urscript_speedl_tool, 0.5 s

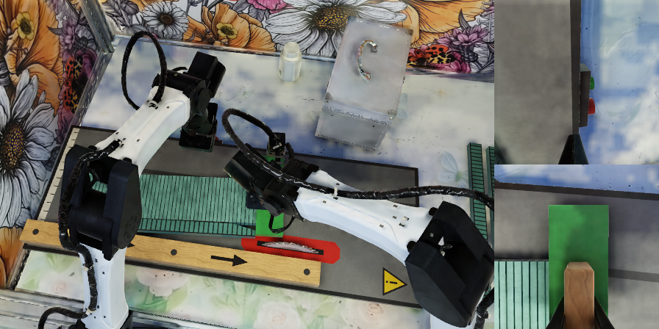R 37 808 340, -2 91 42, 100 5 -5, 20. L -108 811 471, 4 98 20, 15 -20 97, 0. Camera 896, -2 89 45, 100 2 0

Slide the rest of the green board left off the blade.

speedl(in_tool([-0.005, 0.022, 0.004, -0.09, -0.01, -0.04]), a=5) # right
rq_move(255) # right
speedl(in_tool([0.000, 0.000, 0.000, 0.00, 0.00, 0.00]), a=5) # left
rq_move(255) # left
